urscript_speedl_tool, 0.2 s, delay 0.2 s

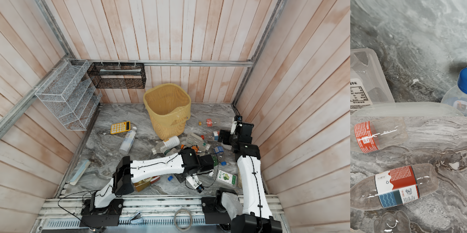R 302 659 421, 14 68 72, 98 0 -19, 95. L 50 756 262, -7 97 25, -78 10 -61, 60. Camera 882, 1 77 64, 100 -1 0

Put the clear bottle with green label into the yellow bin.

speedl(in_tool([0.000, 0.000, 0.000, 0.00, 0.00, 0.00]), a=5) # right
rq_move(0) # right
speedl(in_tool([-0.003, 0.001, 0.001, 0.00, 0.00, 0.00]), a=5) # left
rq_move(108) # left
